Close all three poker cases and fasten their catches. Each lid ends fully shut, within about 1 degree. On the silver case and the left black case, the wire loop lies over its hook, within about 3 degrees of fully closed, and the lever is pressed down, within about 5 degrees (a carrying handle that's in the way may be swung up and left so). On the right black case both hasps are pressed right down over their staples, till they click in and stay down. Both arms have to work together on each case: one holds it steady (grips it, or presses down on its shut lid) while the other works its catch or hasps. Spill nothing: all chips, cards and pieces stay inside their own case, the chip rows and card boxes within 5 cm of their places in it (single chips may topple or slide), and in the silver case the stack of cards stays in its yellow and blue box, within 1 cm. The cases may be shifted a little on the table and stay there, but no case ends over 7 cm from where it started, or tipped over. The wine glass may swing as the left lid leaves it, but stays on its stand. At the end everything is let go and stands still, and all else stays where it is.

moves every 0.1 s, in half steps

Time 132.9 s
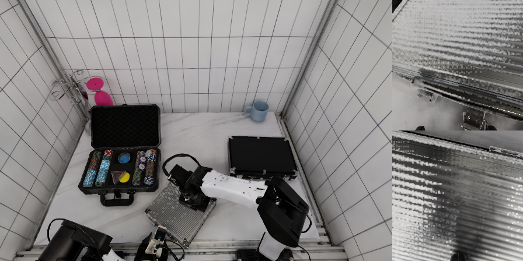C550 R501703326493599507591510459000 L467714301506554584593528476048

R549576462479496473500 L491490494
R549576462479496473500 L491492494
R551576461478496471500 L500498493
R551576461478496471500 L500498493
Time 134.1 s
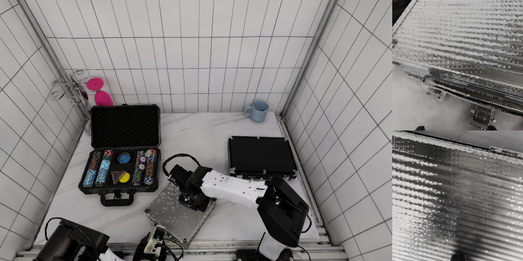C550 R501703326492599507591510459000 L466713301504555584593529477048

R551576461478496471500
R551576461479496473500 L504504495499498496500
R549576462479496473500 L508506491500494490500
R549576462479496473500 L512508489501492484500
R551576461478496471500 L517514489503490480500
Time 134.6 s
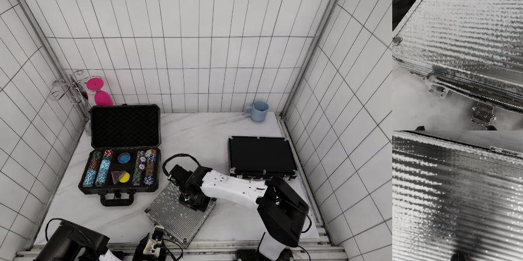C550 R501703326492599507591510459000 L465712300503554584594527480048

R553576460478496471500 L522520489503488478500
R551576461478496471500 L526522488502488473500
R551576461478496471500 L530522490501488472500
R551576461478496471500 L533524490501490469500
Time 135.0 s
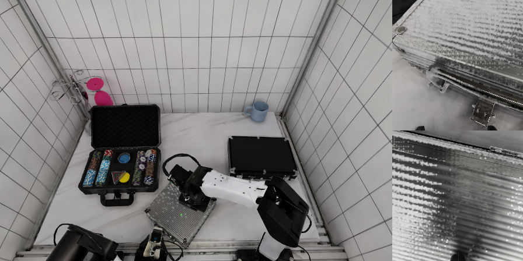C550 R501703326492599507591510459000 L465713300501552585596522486048

R549576462479496473500 L534524492503492470500
R549576462479496473500 L531520491502496476500
R551576461478496471500 L531516491500500480500
R551576461478496471500 L531512491499502483500
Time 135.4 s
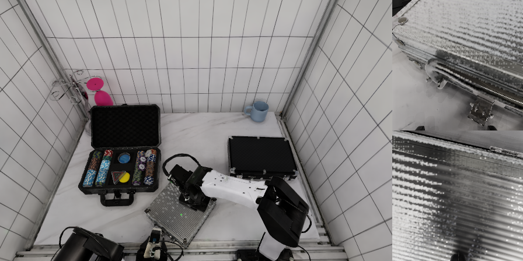C550 R501703326492599507591510459000 L466715299499551586598517491048

R551576461478496471500 L530512493501504484500
R549576462479496473500 L530512493501504484500
R549576462479496473500 L530512493499504486500
R551576461478496471500 L528512494500504487500
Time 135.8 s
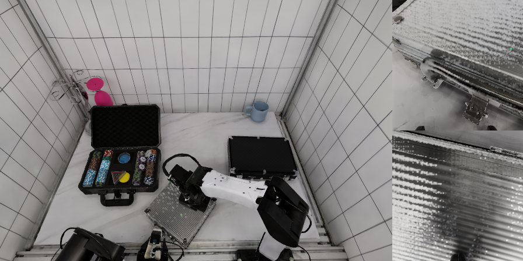C550 R501703326492599507591510459000 L467715299501551586598515490048

R551576461478496471500 L522510496499502488500
R551576461478496471500 L515508496500502493500
R549576462479496473500 L508504497
R549576462479496473500
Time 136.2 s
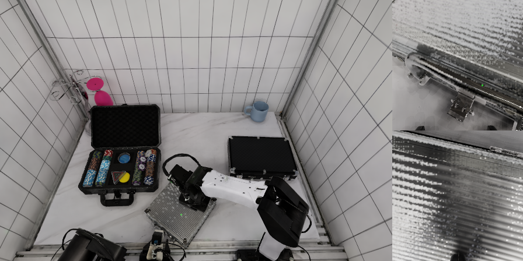C550 R501703326492599507591510459000 L470716298504551586599510489048

R551576461478496471500
R551576461478496471500
R551576461478496471500
R551576461479496473500 L504500502498500501480
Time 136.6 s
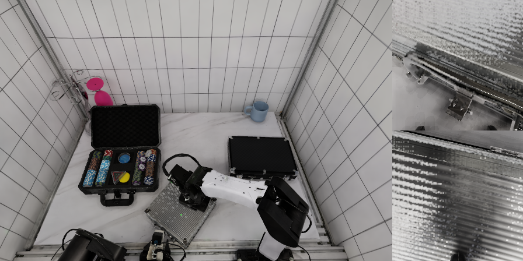C550 R501703326492599507591510459000 L470716298505551586599509489044

R549576462479496473500 L508502504498500501480
R551576461478496471500 L514504505498500501489
R551576461478496471500 L516504505
R551576461478496471500 L512504506
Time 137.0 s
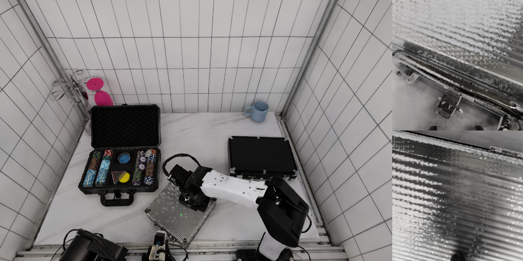C550 R501703326492599507591510459000 L472717298506552585599509488029

R551576461479496473500 L505502514
R549576462479496473500 L501502517
R551576461478496471500 L497502520
R551576461478496471500 L493500520
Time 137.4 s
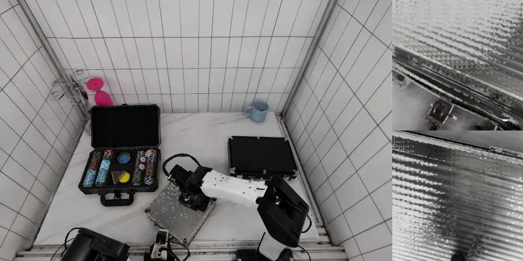C550 R501703326492599507591510459000 L473717299505552585599509488029

R551576461478496471500 L491500517
R551576461478496471500 L488498514
R549576462479496473500 L493494510
R549576462479496473500 L494494509
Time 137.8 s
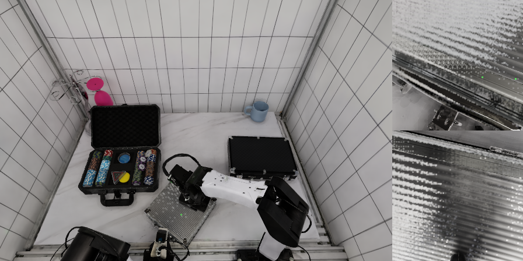C550 R501703326492599507591510459000 L473718300505551586599511488029

R549576462478496471500 L495494506
R551576461478496471500 L495494506
R551576461478496471500 L493494508
R549574462479496473500 L495494506
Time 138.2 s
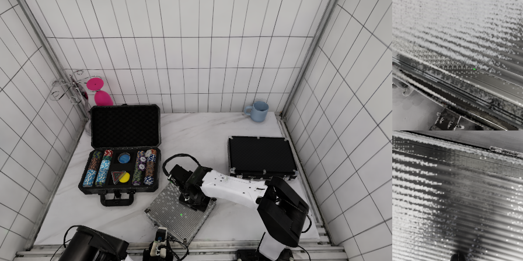C550 R501703326492599507591510459000 L472718301505552586599510488029

R549576462479496473500 L498496504
R549576462479496473500
R551576461478496471500
R551576461478496471500
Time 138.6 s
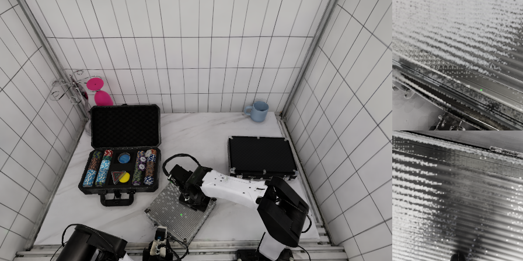C550 R501703326492599507591510459000 L472717301505552585599510488029

R551576461478496471500 L500500503
R551576461478496471500 L498500504
R549576462479496473500 L496500505
R549576462479496473500 L496500505
R549576462479496473500 L496498505
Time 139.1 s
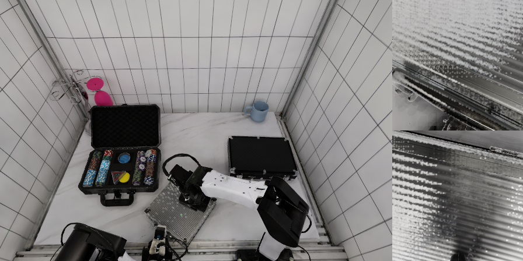C550 R501703326492599507591510459000 L471717302504552585599510489029

R551576461478496471500 L496498505
R553576460478496471500 L495498504
R551576461478496471500 L495500504
R551576461478496471500
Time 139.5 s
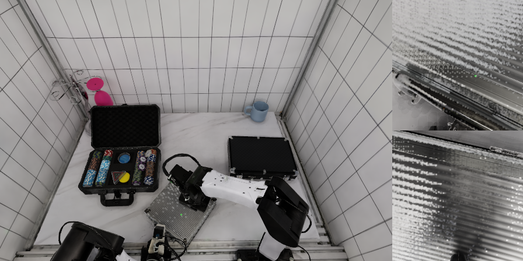C550 R501703326492599507591510459000 L470717303505552585599509488029

R551576461478496471500
R549576462479496473500
R549576462479496473500
R549576462479496473500
R551576461478496471500
R553576460478496471500
R551576461478496471500
R551576461478496471500 L496500501
R551576461478496471500 L493500500
R549576462479496473500 L492500499
R549576462479496473500 L490500497
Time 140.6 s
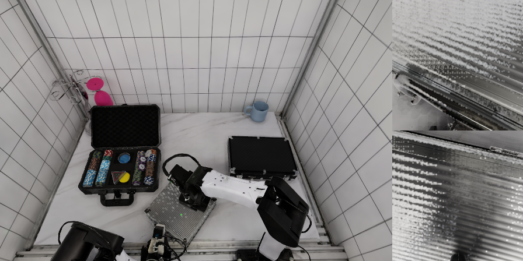C550 R501703326492599507591510459000 L470717303506552585599509488029

R551576461478496471500 L489500496
R551576461478496471500 L488502494
R551576461478496471500 L487502492
R549576462479496473500 L485500494
R549576462479496473500 L484500492
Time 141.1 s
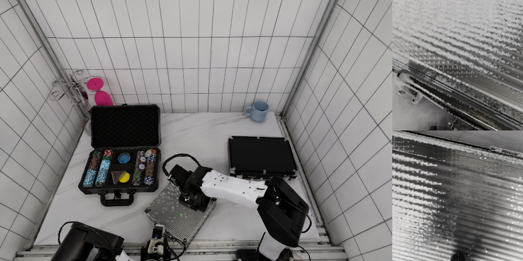C550 R501703326492599507591510459000 L470717303506552585599507489029

R549576462478496471500 L484500492502498506500
R551576461478496471500 L483498491502498506500
R551576461478496471500 L484498492500498507500
R549574462479496473500 L484496492500498507500
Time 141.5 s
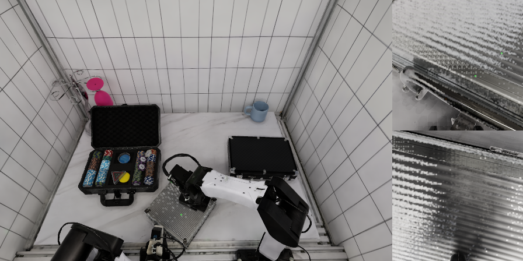C550 R501703326492599507591510459000 L470717302506551586599506489029

R549576462479496473500 L484494492502500509500
R549576462479496473500 L484494495500500510500
R551576461478496471500 L484496495500500510500
R551576461478496471500 L484496495500500510500
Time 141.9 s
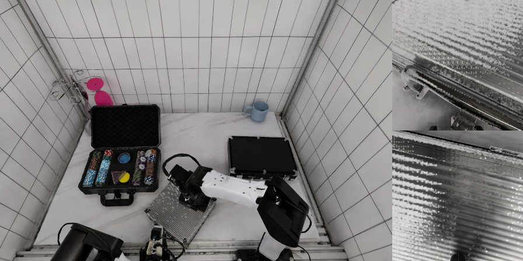C550 R501703326492599507591510459000 L470717302507551586599506489029

R551576461478496471500 L485496496500500510500
R551576461478496471500 L485496496500500510500
R549576462479496473500 L485496496500500510500
R549576462479496473500 L486498498499498508500
R551576461478496471500 L486498498500498507500
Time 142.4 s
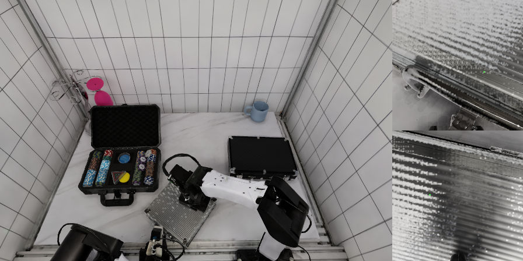C550 R501703326492599507591510459000 L470716301507551586599507488029

R551576461478496471500 L486498498500498507500
R551576461478496471500 L487498500500498507500
R551576461479496473500 L487500502499498506500
R551576461479496473500 L488502501499498506500
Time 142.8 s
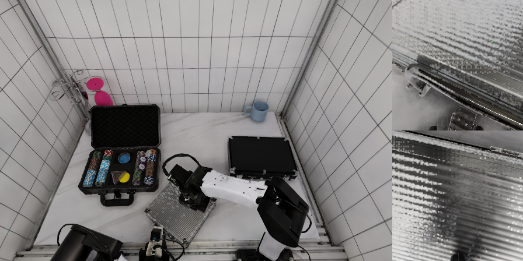C550 R501703326492599507591510459000 L469716301506551586599507488029

R551576461478496471500 L488502501499498506500
R551576461478496471500 L488502501499498506500
R551576461478496471500 L490504503499498506500
R551576461478496471500 L491504504499498506500
R551576461478496471500 L492506506499498506500
R551576461479496473500 L492506506499500506500
R551576461479496473500 L494510505499500506500
R551576461478496471500 L495512506
R551576461478496471500 L494512505
R551576461478496471500 L492512503
R551576461478496471500 L490514500
R551576461479496473500 L487514500
R549576462479496473500 L486514498
R551576461478496471500 L486514498
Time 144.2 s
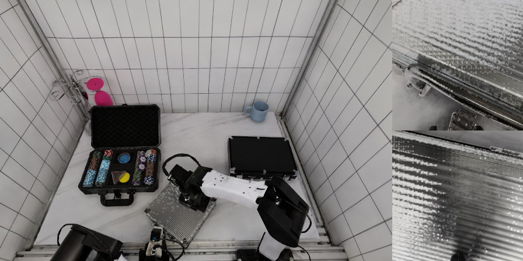C550 R501703326492599507591510459000 L469716301506551586599507489029

R551576461478496471500 L483514498
R551576461478496471500 L482514496500498507500
R551576461478496471500 L482514496500498507500
R551576461478496471500 L482514496499498508500
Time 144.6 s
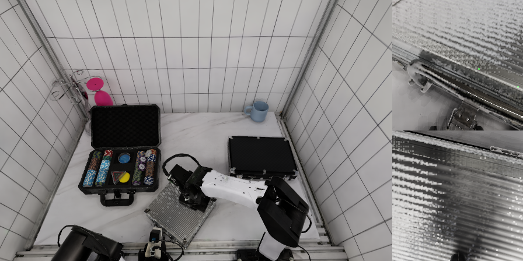C550 R501703326492599507591510459000 L469716300507551586599506489029

R551576461479496473500 L483512498499498508500
R551576461479496473500 L483512498499498508500
R551576461478496471500 L483512498499498508500
R551576461478496471500 L484514499499498508500
